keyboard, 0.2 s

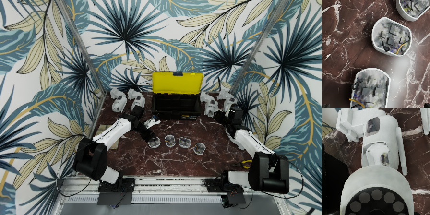R 391 739 511, -1 60 80, 85 42 -31, 61. L -53 764 388, 57 82 5, 45 -26 -85, 85. Camera 884, 0 79 62, 100 0 0

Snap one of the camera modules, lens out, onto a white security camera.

R> d20 f7 w11 k4 e2 l6 x11 L> a7 f4 s4 i4 e4 j5
